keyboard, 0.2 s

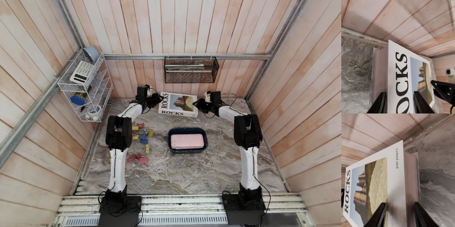R 181 785 715, -56 56 61, 69 72 -3, 38. L -70 738 727, 60 48 64, 67 -73 -9, 37. Camera 883, 0 78 63, 100 0 0

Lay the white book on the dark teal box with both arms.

R> d5 r26 s17 x5 L> d1 r26 s16 x3
